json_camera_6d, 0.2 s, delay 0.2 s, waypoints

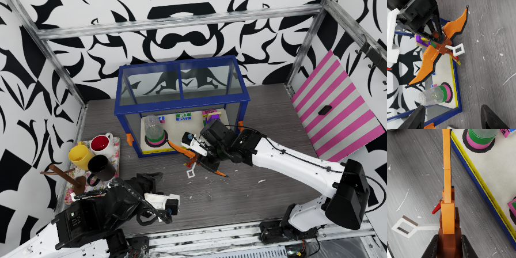R 24 105 766, -47 28 84, 38 -80 47, 26. L -104 170 652, 48 -20 85, -3 97 24, 60. Camera 889, -3 -56 -83
{"right": {"position": [0.024, 0.105, 0.766], "rotation": [-0.799, -0.536, -0.271, 0.375, -0.798, 0.472], "gripper": 0.026}, "left": {"position": [-0.104, 0.170, 0.652], "rotation": [0.874, 0.138, -0.465, -0.027, 0.971, 0.238], "gripper": 0.060}}

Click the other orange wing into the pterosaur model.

{"right": {"position": [-0.021, 0.058, 0.789], "rotation": [-0.188, -0.928, -0.321, 0.857, -0.314, 0.408], "gripper": 0.000}, "left": {"position": [-0.187, 0.163, 0.680], "rotation": [0.696, -0.637, -0.332, 0.637, 0.761, -0.125], "gripper": 0.061}}
